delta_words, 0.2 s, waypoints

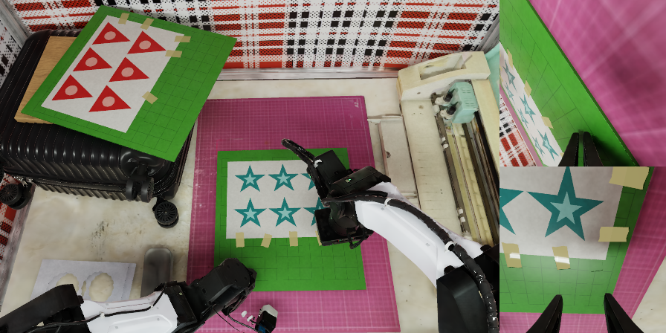R 156 832 267, 5 100 3, 99 -5 14, 43. L -32 883 196, 48 75 45, -55 66 -52, 4. Camera 902, -3 89 46, 100 4 0

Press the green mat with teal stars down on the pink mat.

R left 28 down 27 away 15 tipnear 2 ccw 4 tipleft 2 close 1 L left 4 down 7 near 2 tipnear 1 tipleft 1 close 1
